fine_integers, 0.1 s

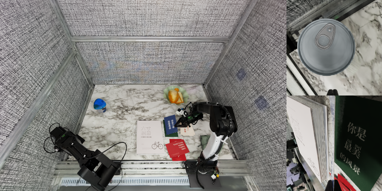R 263 -184 60, -19 81 -56, 1 -57 -82, 1. L 110 481 96, 17 25 -95, 86 -51 2, 0. Camera -128 68 889, 64 -1 -77, -1 -100 0
26302,-18419,5971,-21664,-1181,1986,84,11033,48109,9586,-25845,-14842,-4103,0

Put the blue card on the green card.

25744,-18380,5734,-21472,-1099,2041,0,11448,50155,11095,-24806,-14356,-5818,0
